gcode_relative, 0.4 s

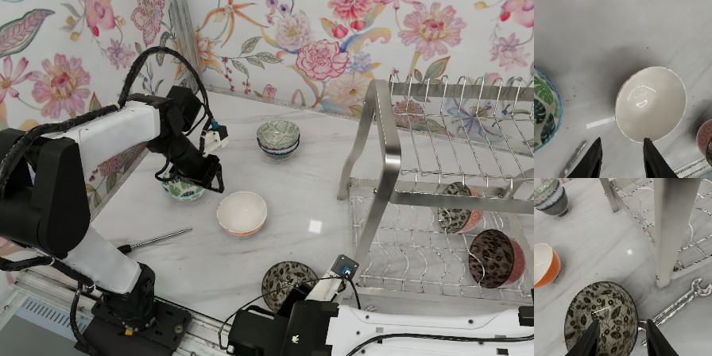R 120 -17 118, 78 5 -63, -15 -95 -26, 41. L 279 265 119, 18 -31 -93, -18 -94 28, 38. Camera -130 -29 717, 60 24 -76, 34 -94 -2

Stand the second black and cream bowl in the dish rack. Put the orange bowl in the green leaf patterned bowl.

T1 G91 G1 X7.1 Y-2.3 Z-22.3 A0.6 B-1.9 C-1.6 S42.2
T2 G91 G1 X5.2 Y-4.2 Z-20.5 A0.0 B-1.1 C0.0 S38.4
